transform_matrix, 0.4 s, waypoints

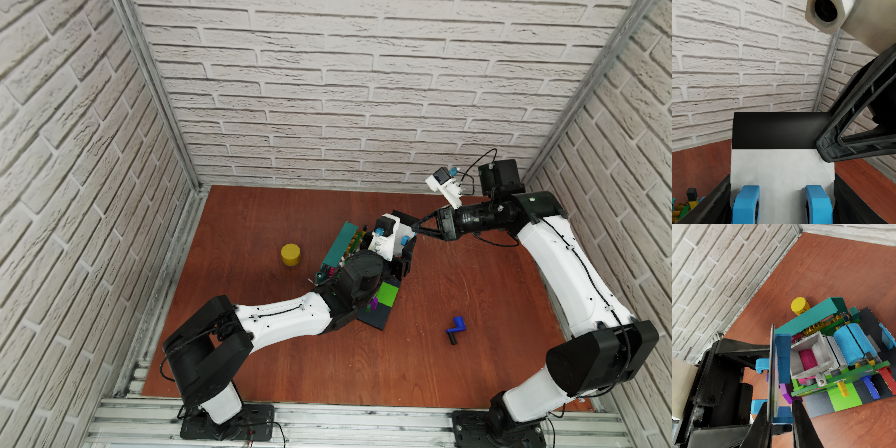R 346 -102 318, 20 81 -55, 65 -53 -54, 17. L 340 -63 287, 83 -55 -4, -54 -83 15, 64. Camera -111 93 905, 61 -2 -79, 2 -100 4
right matrix: 0.732 0.652 0.197 0.346 0.254 -0.529 0.809 -0.102 0.632 -0.542 -0.553 0.318; gripper: 0.017
left matrix: 0.121 -0.537 0.835 0.340 0.106 -0.829 -0.549 -0.063 0.987 0.155 -0.044 0.287; gripper: 0.064

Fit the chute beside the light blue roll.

right matrix: 0.732 0.654 0.191 0.346 0.256 -0.524 0.813 -0.102 0.632 -0.546 -0.551 0.318; gripper: 0.005
left matrix: 0.123 -0.530 0.839 0.340 0.103 -0.834 -0.542 -0.063 0.987 0.153 -0.048 0.287; gripper: 0.079
